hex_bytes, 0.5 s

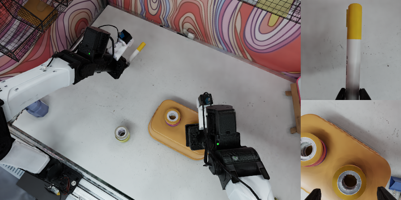R 147 606 144, -5 87 49, 99 0 10, 66. L -99 624 393, 47 75 46, 72 -3 -69, 15. Camera 742, -1 93 37, 100 1 0

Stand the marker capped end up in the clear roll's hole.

8936C46CDA867667A1800763C924D2731B4B8B8E8F
